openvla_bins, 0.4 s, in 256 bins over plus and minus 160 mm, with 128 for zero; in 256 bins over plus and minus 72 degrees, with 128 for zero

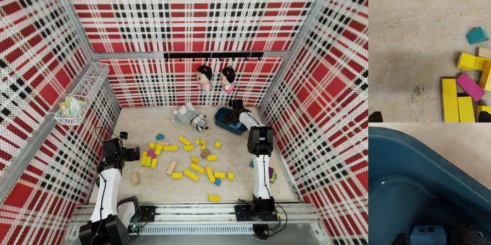R 338 -30 1132, -4 9 100, 100 -6 5, 41. L -298 154 829, 1 -9 100, 100 -1 -1, 90. Camera 888, -1 -63 -78

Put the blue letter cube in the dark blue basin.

126 104 86 126 129 129 116 128 128 128 128 128 128 255
